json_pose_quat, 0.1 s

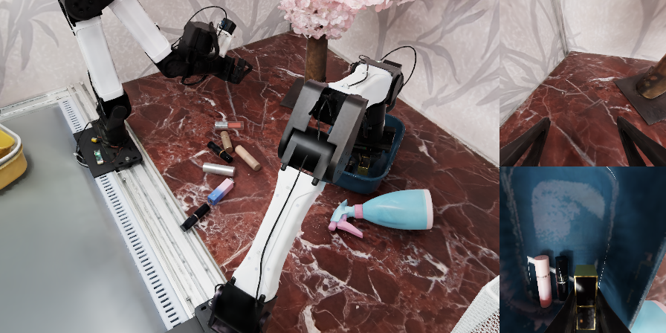R 458 -107 51, 17 -2 -99, 57 -81 11, 22. L 379 353 90, 86 30 -40, 32 -95 -3, 93. Camera -127 -553 738, 36 59 -72, 85 -52 0
{"right": {"position": [0.458, -0.107, 0.051], "rotation": [0.034, 0.948, 0.305, 0.079], "gripper": 0.022}, "left": {"position": [0.379, 0.353, 0.090], "rotation": [0.099, -0.827, -0.129, -0.538], "gripper": 0.093}}

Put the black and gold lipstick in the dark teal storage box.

{"right": {"position": [0.463, -0.106, 0.033], "rotation": [0.043, 0.956, 0.276, 0.088], "gripper": 0.000}}
